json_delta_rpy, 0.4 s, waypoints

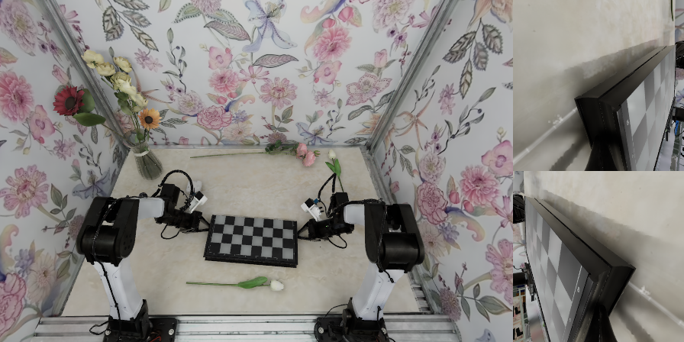R 295 -180 22, 6 79 -62, 24 -61 -75, 0. L 326 144 20, 2 -78 -62, -26 -60 75, 0. Camera -104 -22 883, 63 -1 -78, -1 -100 1

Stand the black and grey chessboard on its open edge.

{"right": {"position": {"x": -0.5, "y": 22.4, "z": 49.4}, "rotation": {"roll": 4.3, "pitch": -12.8, "yaw": 8.9}}, "left": {"position": {"x": -8.8, "y": -22.5, "z": 48.3}, "rotation": {"roll": -4.5, "pitch": -11.3, "yaw": -9.0}}}
